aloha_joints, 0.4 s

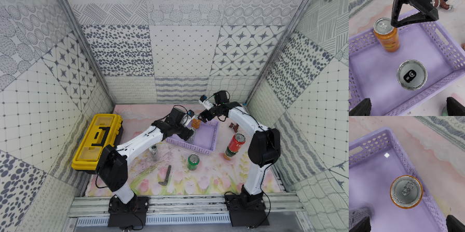R joints 13 110 96 -39 -16 -21, 479 -131 177, 47 42 -78, 66 -75 -1, 83. L joints -42 94 78 -29 4 8, 346 -6 206, 46 -52 -72, -76 -65 -1, 82. Camera -117 76 891, 63 -2 -77, -2 -100 1
[-0.732, 1.639, 1.369, -0.511, 0.075, 0.139, 0.94, 0.230, 1.926, 1.674, -0.683, -0.286, -0.373, 0.94]

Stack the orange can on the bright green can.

[-0.719, 1.675, 1.381, -0.519, 0.143, 0.186, 0.95, 0.230, 1.927, 1.674, -0.683, -0.286, -0.373, 0.95]
